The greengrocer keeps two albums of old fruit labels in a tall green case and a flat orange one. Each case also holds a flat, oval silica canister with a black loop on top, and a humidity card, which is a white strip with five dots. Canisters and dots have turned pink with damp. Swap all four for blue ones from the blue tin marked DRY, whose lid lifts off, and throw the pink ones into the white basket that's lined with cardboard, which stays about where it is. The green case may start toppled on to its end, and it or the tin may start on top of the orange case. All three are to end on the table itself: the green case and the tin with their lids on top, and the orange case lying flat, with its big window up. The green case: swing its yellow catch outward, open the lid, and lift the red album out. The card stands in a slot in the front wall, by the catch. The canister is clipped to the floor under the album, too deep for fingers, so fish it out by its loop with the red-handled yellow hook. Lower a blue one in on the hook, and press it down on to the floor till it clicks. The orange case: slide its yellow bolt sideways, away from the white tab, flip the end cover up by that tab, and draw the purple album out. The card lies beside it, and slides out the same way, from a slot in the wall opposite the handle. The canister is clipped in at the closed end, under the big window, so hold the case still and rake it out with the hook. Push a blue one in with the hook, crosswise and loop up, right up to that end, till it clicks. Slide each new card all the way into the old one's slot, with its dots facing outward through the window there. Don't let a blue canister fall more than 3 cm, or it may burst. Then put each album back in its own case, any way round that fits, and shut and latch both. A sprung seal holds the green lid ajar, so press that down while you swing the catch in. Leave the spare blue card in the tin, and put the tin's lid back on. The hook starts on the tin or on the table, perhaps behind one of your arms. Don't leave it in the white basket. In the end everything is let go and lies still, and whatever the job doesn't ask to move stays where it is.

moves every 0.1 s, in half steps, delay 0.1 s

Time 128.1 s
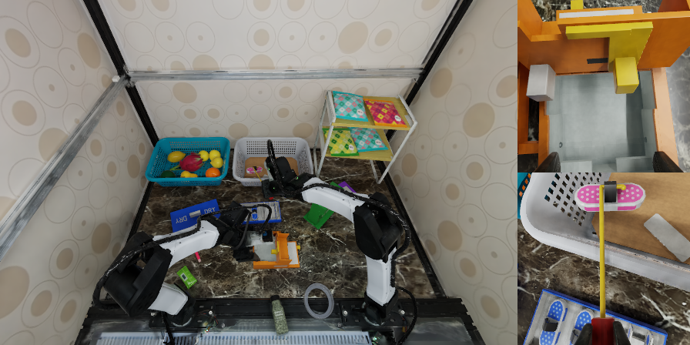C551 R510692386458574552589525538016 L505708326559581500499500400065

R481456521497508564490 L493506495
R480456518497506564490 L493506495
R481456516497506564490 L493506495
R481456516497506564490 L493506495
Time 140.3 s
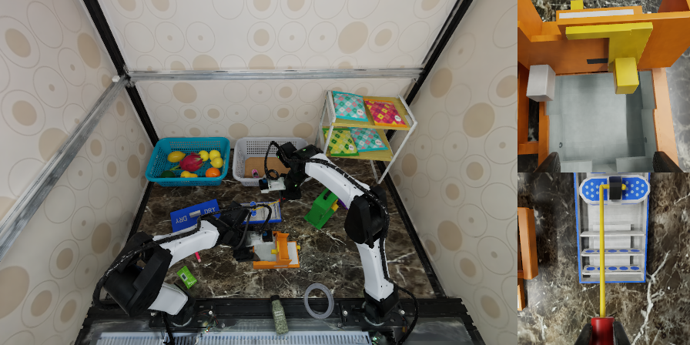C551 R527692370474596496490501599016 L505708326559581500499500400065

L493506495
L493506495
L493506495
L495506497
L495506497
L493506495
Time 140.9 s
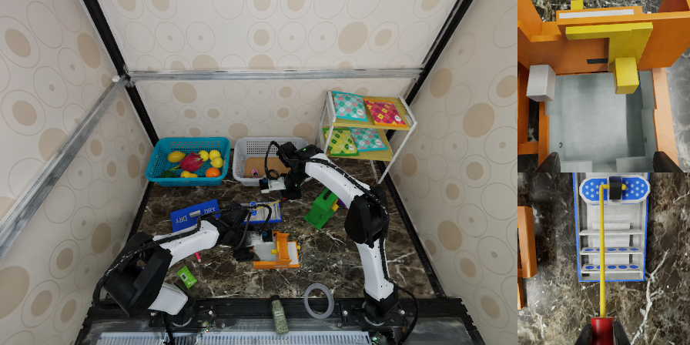C551 R527692370474597497490501599016 L505708326559581500499500400065

L493506495
R502474497502504501490 L493506495
R507450493503508502490 L493506495
R538426470505516506490 L493506495
R565406448509524508490 L493506495
R583406436510524510490 L493506495
R579412445514520512490 L495506497
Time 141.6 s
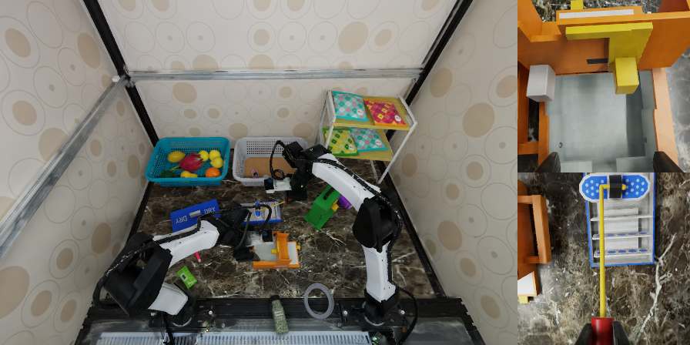C551 R534686365474597498496501600016 L505708326559581500499500400065

R570436456511516512490 L495506497
R543470474506510509490 L493506495
R543482474503508509490 L493506495
R547480467504504512490 L493506495
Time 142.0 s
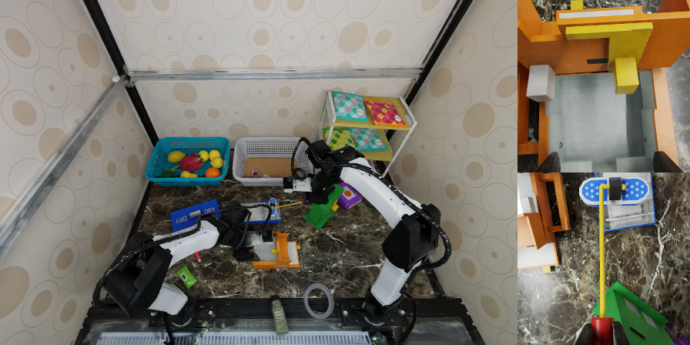C551 R546676359472596505504496600015 L505708326559581500499500400065

R562472456505504513490 L493506495
R543466466507500515490 L493506495
R539470461509496516490 L493506495
R542486454503494517490 L495506497
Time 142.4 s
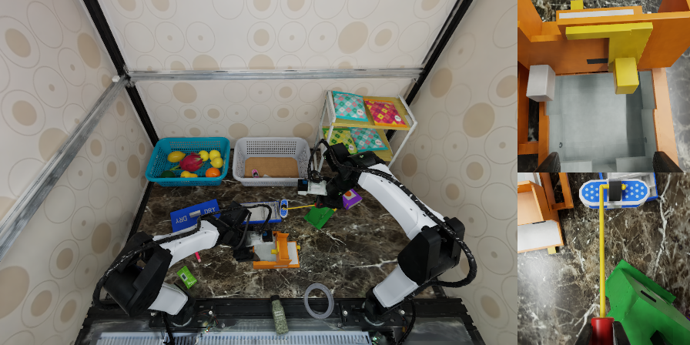C551 R557674355470595508509495599015 L505708326559581500499500400065

R555498441500494517490 L493506495
R540490457503496517490 L493506495
R530500450504492519490 L493506495
R524514441502488521490 L495506497
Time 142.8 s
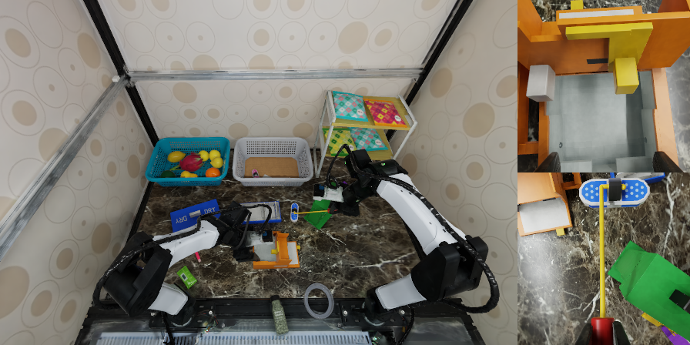C551 R567674348466594509511495599015 L505708326559581500499500400065

R530528428500486524490 L495506497
R519514452504490519490 L493506495
R498524457504486522490 L493506495
R485540455505484525490 L493506495
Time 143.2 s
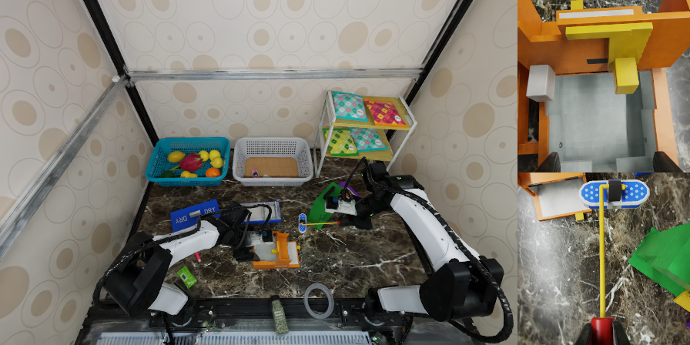C551 R574679339460591507509497600015 L505708326559581500499500400065

R484560443500484529490 L493506495
R486538461503488524490 L495506497
R477536474505488525490 L493506495
R470540480506486526490 L495506497
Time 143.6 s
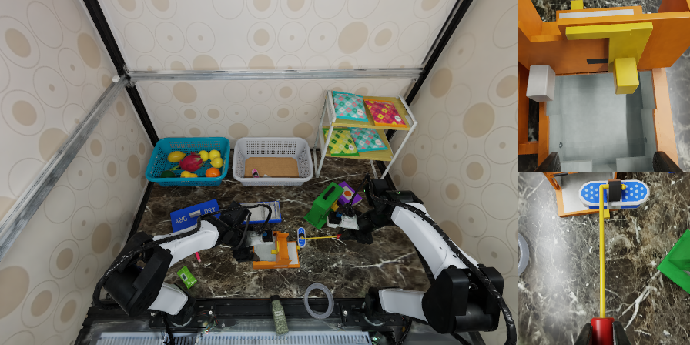C551 R574688331453588501504501600016 L505708326559581500499500400065

R471550472502488526490 L495506497
R474540477504490522490 L493506495
R475530490505492521490 L493506495
R478524497505492521490 L493506495
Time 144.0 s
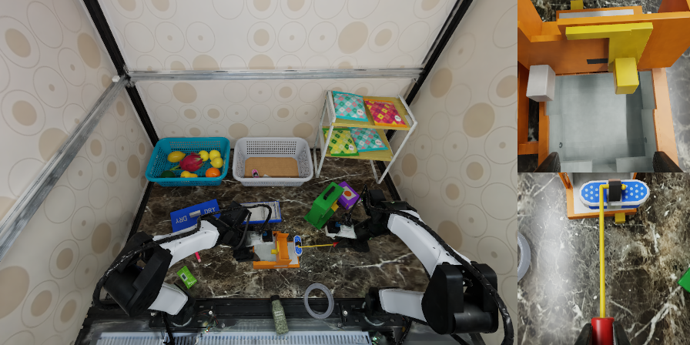C551 R572697328447585498499501600016 L505708326559581500499500400065

R479522495504494519490 L493506495
R481522492499494519490 L495506497
R482518490499496516490 L493506495
R482516490499496516490 L495506497
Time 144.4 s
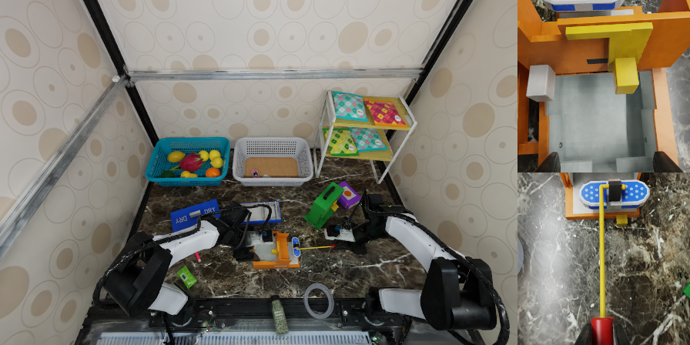C551 R571701328444583499496499600016 L505708326559581500499500400065

R482514490497496515490 L493506495
R482516487496496517490 L495506497
R482514487495496514490 L495506497
R485508487495498514490 L493506495
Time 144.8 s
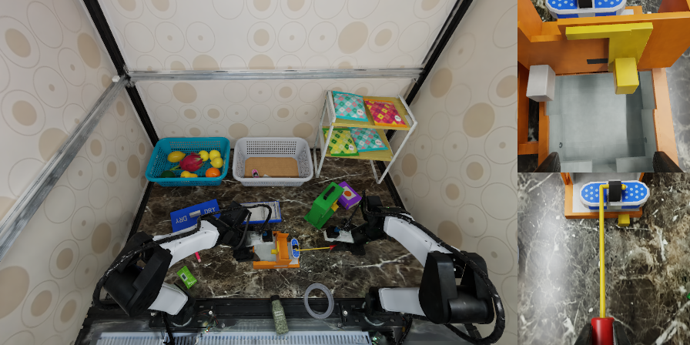C551 R571703328442581498495499600016 L505708326559581500499500400065

R484500489496498512490 L493506495
R485498487496500512490 L495506497
R485498487496500512490 L493506495
R486498485495500511490 L493506495
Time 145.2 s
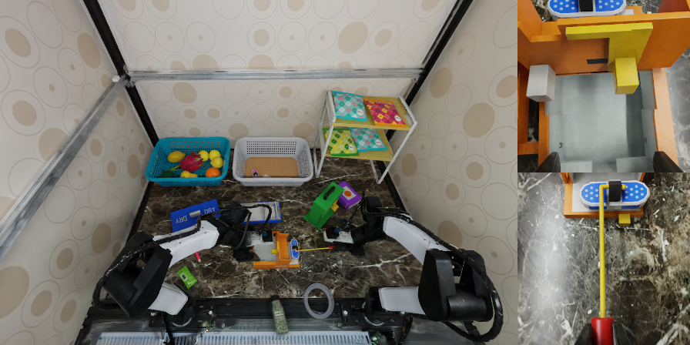C551 R570704328441581498494498600016 L505708326559581500499500400065

R488498489496500509490 L495506497
R492496494498500506490 L493506495
R495498494 L493506495
R498498496 L495506497
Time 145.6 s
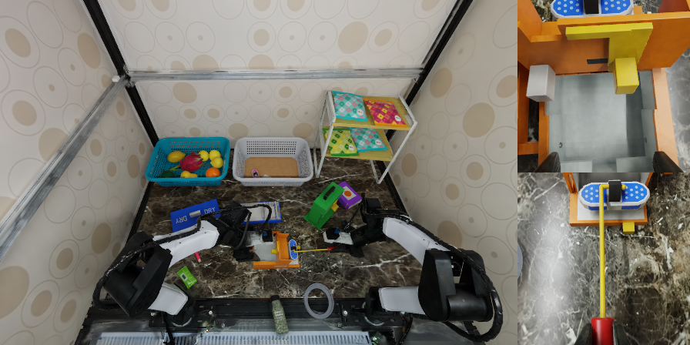C551 R569704327438578497494500600016 L505708326559581500499500400065

L495506497
L495506497
L493506495
R500510500 L493506495
R503520499 L495506497
R502528501 L495506497
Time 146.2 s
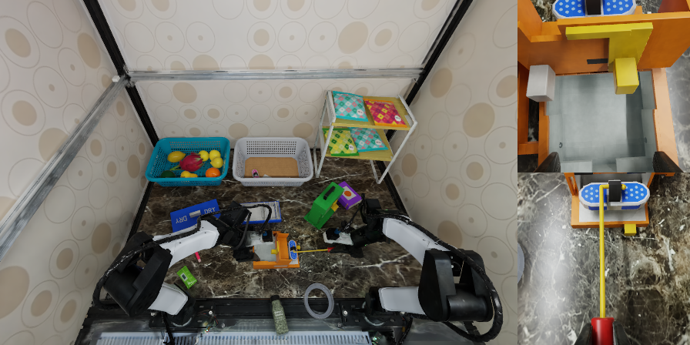C551 R569705326437578496494500600016 L505708326559581500499500400065

R502532504 L493506495
R503530507 L493506495
R503528507 L495506497
R502518508 L495506497
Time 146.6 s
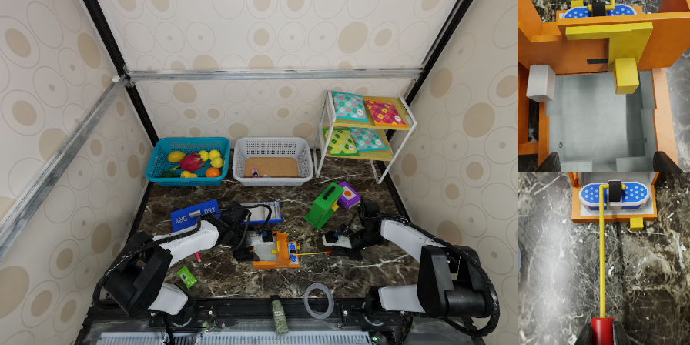C551 R569708325437578496494501600016 L505708326559581500499500400065

R502512508 L493506495
R503508507 L493506495
R502508504 L495506497
R503508502 L495506497
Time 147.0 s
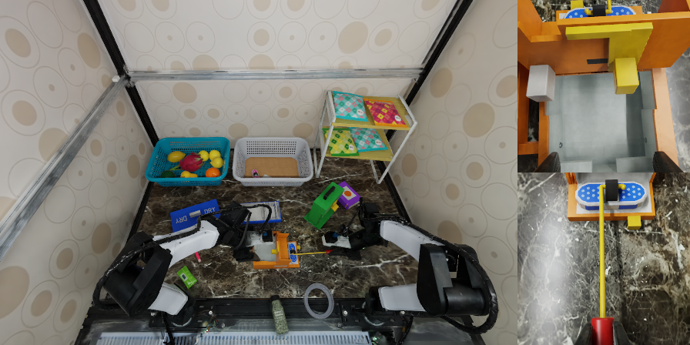C551 R568709326437578497494499600016 L505708326559581500499500400065

R503508502 L493506495
R505506486 L493506495
R505504472 L495506497
R504500459 L493506495
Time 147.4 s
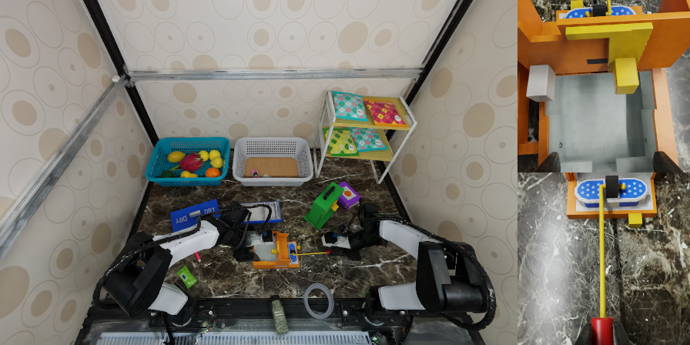C551 R569711325437577496494500600016 L505708326559581500499500400065

R504496456 L493506495
R504496469 L495506497
R504498481 L493506495
R523498492 L495506497
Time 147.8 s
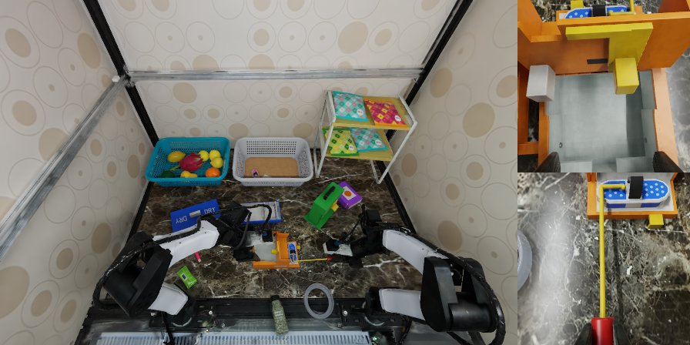C551 R569710320437577497494498600016 L505708326559581500499500400065

R539498496 L495506497
R537498496 L493506495
R528498505 L495506497
R521498515499494497490 L493506495
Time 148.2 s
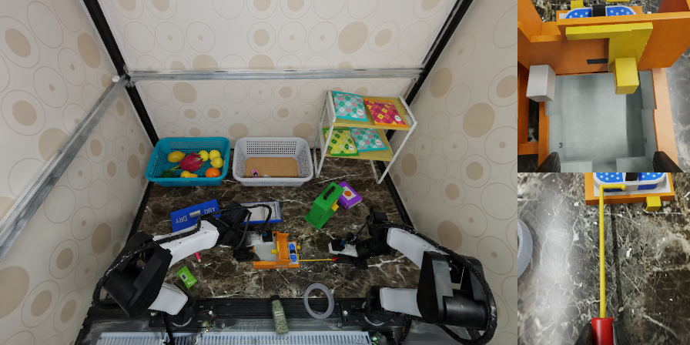C551 R573711320436577498497500600015 L505708326559581500499500400065

R522500518 L495506497
R516500519 L493506495
R509500518 L493506495
R506500519 L495506497
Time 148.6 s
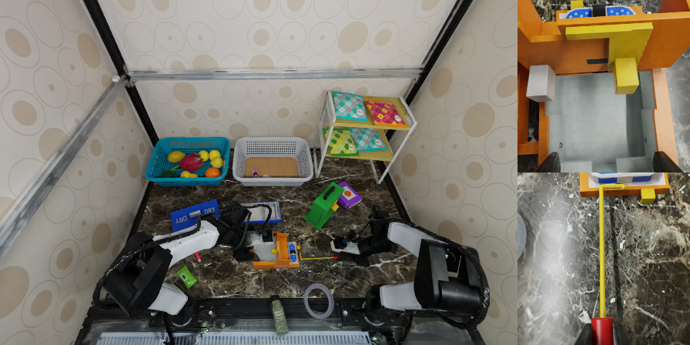C551 R575712322436576497496500600016 L505708326559581500499500400065

R504502522 L493506495
R505502525 L495506497
R503502527 L495506497
R504500522 L493506495
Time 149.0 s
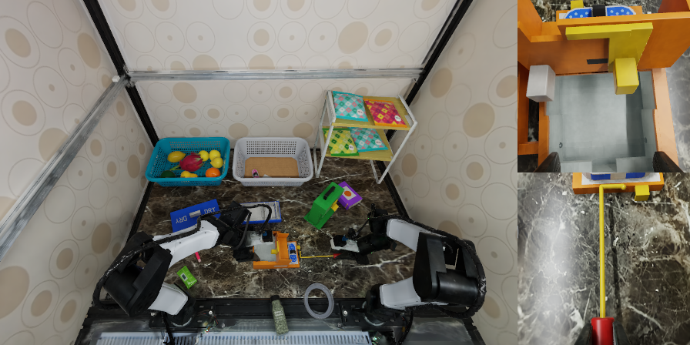C551 R576713324436576497495501600016 L505708326559581500499500400065

R504498515 L493506495
R505496511 L495506497
R503496509 L495506497
R503496509 L493506495
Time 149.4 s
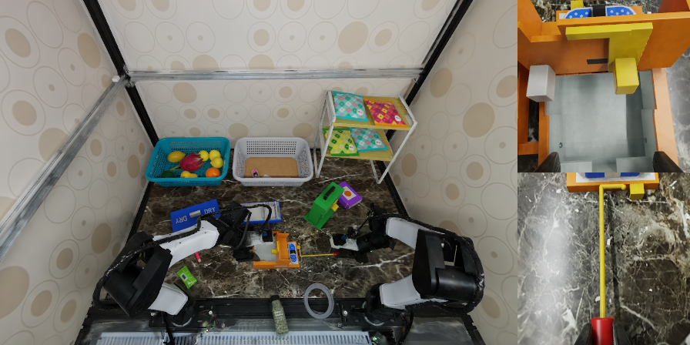C551 R576713326436577497495500600016 L505708326559581500499500400065

R504496508 L493506495
R504498505 L495506497
L495506497
R502502497 L495506497
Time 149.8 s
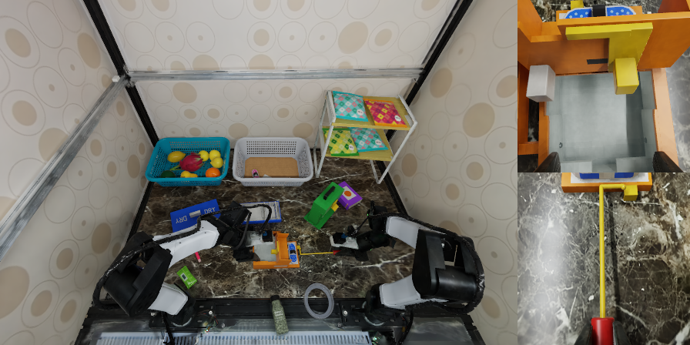C551 R576713327436577498495498600016 L505708326559581500499500400065

R502502497 L493506495
L495506497
L493506495
R482500495 L493506495
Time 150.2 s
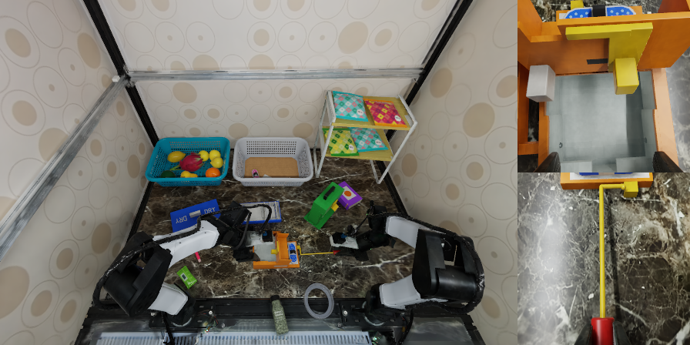C551 R576713327437578497495499600016 L505708326559581500499500400065

R464500492496498502490 L493506495
R449500494 L495506497
R447500500 L493506495
R446500501505506503490 L495506497
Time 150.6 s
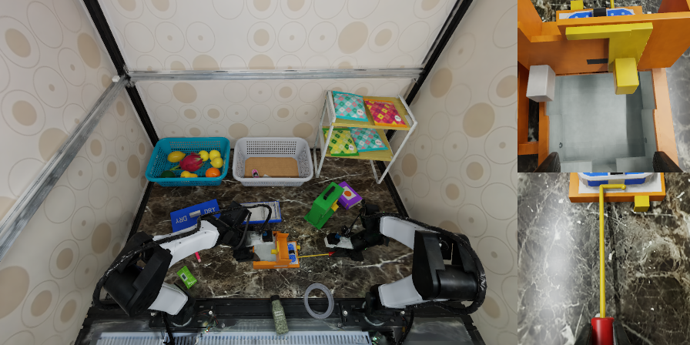C551 R571713326438578492491503600016 L505708326559581500499500400065

R446498504505508503490 L495506497
R445498506505508503490 L495506497
R444498507505508503490 L493506495
R444500510507508505490 L495506497
